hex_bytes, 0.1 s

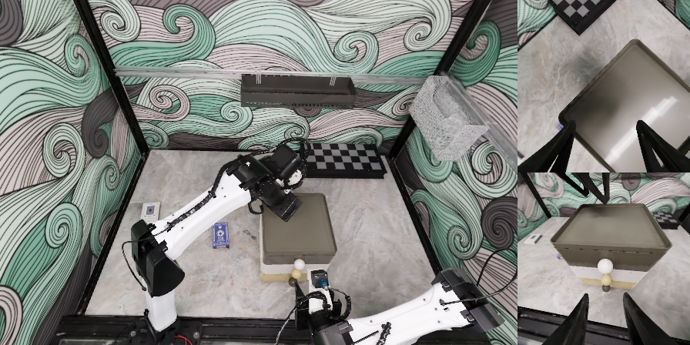R 135 686 223, -15 44 88, 99 2 15, 44. L 82 624 431, 34 88 34, 71 0 -71, 77. Camera 877, 2 75 66, 100 -2 0

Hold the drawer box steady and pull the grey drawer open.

7F17DC8057F38157F586880080080080080080029E
